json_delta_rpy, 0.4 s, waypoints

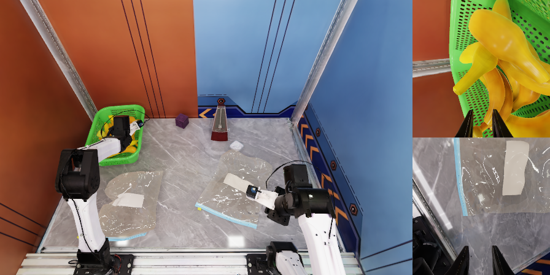R 146 -275 182, 30 20 -93, 89 -40 20, 27. L 560 375 116, 70 50 -51, -36 -36 -86, 22. Camera -132 -63 880, 65 0 -76, 0 -100 0

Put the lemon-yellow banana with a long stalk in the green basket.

{"right": {"position": {"x": 0.0, "y": 0.0, "z": -0.3}, "rotation": {"roll": 0.0, "pitch": 0.1, "yaw": 0.0}, "grip": 0.30}, "left": {"position": {"x": -18.2, "y": -7.1, "z": 81.6}, "rotation": {"roll": 0.0, "pitch": -2.1, "yaw": 0.5}}}
